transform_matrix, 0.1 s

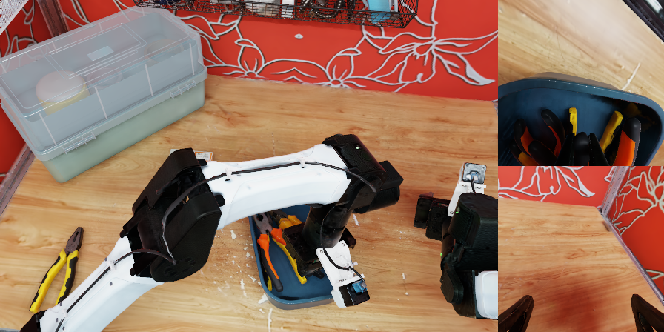R 356 -341 99, 88 -31 -37, -24 -95 21, 95. L 204 -67 67, -18 11 -98, -52 83 19, 15. Camera -109 1 724, 62 7 -78, 13 -99 1
right matrix: 0.413 -0.245 0.877 0.356 0.097 -0.946 -0.310 -0.341 0.906 0.213 -0.367 0.099; gripper: 0.095
left matrix: -0.837 -0.518 -0.176 0.204 -0.540 0.834 0.110 -0.067 0.089 0.187 -0.978 0.067; gripper: 0.015

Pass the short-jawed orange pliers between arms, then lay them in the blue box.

right matrix: 0.413 -0.245 0.877 0.356 0.096 -0.946 -0.310 -0.341 0.906 0.212 -0.367 0.099
left matrix: -0.829 -0.530 -0.175 0.199 -0.550 0.831 0.087 -0.055 0.099 0.169 -0.981 0.103; gripper: 0.000
